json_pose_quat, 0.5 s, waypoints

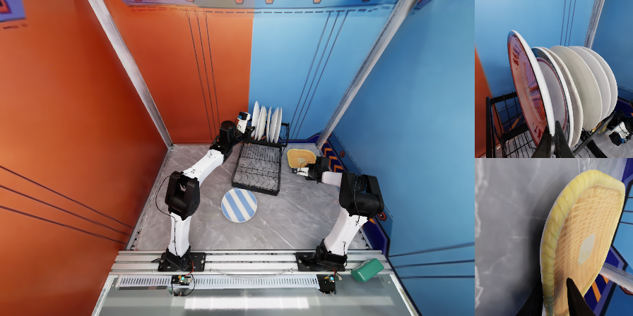R 491 -394 26, 70 -6 -71, 71 -5 70, 27. L 548 -21 325, 69 -73 -6, -72 -69 8, 6. Camera -56 58 795, 65 0 -76, 0 -100 0
{"right": {"position": [0.491, -0.394, 0.026], "rotation": [0.280, 0.679, 0.628, 0.255], "gripper": 0.027}, "left": {"position": [0.548, -0.021, 0.325], "rotation": [0.295, 0.680, -0.262, 0.618], "gripper": 0.006}}

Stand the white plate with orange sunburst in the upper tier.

{"right": {"position": [0.494, -0.391, 0.026], "rotation": [0.282, 0.680, 0.623, 0.265], "gripper": 0.028}, "left": {"position": [0.550, -0.020, 0.312], "rotation": [0.289, 0.689, -0.262, 0.611], "gripper": 0.000}}
